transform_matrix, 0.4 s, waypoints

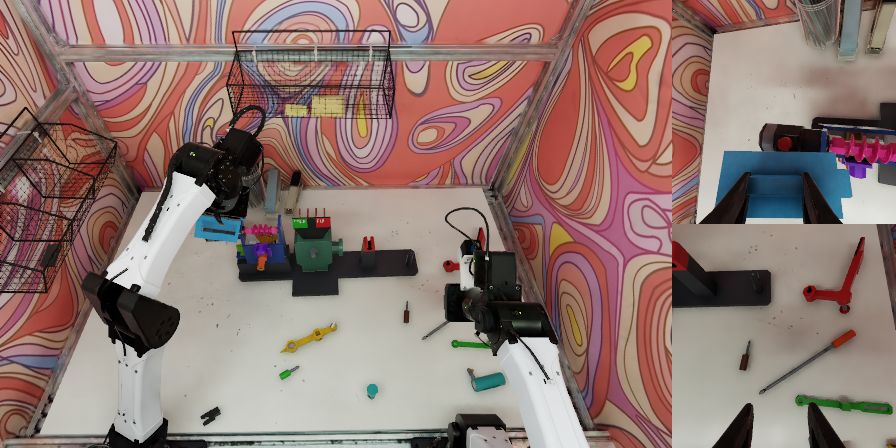R 256 -309 183, 61 0 -79, -1 -100 -1, 39. L 433 192 265, 46 32 -83, 7 -94 -33, 36. Camera -129 -56 880, 64 0 -77, -1 -100 0
right matrix: 0.793 -0.007 0.610 0.256 -0.012 -1.000 0.004 -0.309 0.610 -0.010 -0.793 0.183; gripper: 0.039
left matrix: 0.886 0.069 0.458 0.433 -0.092 -0.943 0.320 0.192 0.454 -0.326 -0.829 0.265; gripper: 0.036

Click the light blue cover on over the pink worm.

right matrix: 0.792 -0.008 0.610 0.256 -0.014 -1.000 0.004 -0.309 0.610 -0.012 -0.792 0.183; gripper: 0.038
left matrix: 0.833 0.049 0.551 0.452 -0.100 -0.966 0.237 0.161 0.544 -0.252 -0.800 0.270; gripper: 0.023
